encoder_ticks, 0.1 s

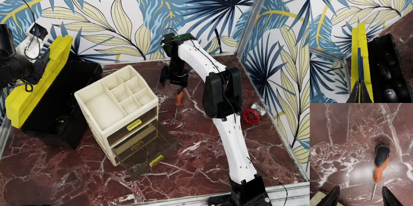R joints 16 140 134 -78 -2 34, 477 -159 84, 7 6 -100, -30 -95 -8, 66. L joints -4 78 87 -42 -2 34, 403 281 344, 82 -3 -57, -36 -80 -48, 3. Camera -120 -7 774, 60 -8 -80, -13 -99 0
2228,3642,3577,1163,2026,2431,66,2001,2938,3038,1566,2027,2430,3

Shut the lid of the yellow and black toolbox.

2228,3642,3577,1163,2026,2431,66,2058,3056,3177,1444,2116,2367,0
